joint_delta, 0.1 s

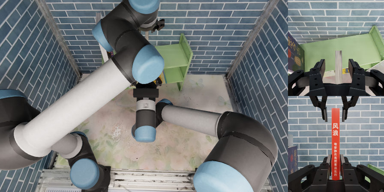R joints -133 -80 121 -238 -136 -12, 376 38 476, 98 0 20, 0 -100 0, 13. L joints -238 -98 77 -93 -57 -51, 486 40 588, 65 0 -76, 0 -100 0, 42. Camera -113 29 1000, 55 3 -83, 2 -100 -2

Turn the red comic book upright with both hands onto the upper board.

R500500500500500500487 L494502483517504495501
